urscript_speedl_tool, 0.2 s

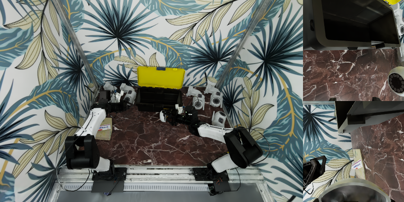R 94 727 452, -85 29 44, 26 96 -14, 62. L -140 682 492, 70 54 46, 68 -70 -21, 34. Camera 884, 0 79 62, 100 0 0

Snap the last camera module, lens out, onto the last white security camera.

speedl(in_tool([0.015, -0.008, 0.084, 0.49, -0.17, 0.07]), a=5) # right
rq_move(112) # right
speedl(in_tool([-0.077, 0.078, 0.007, -0.52, 0.02, -0.38]), a=5) # left
rq_move(159) # left
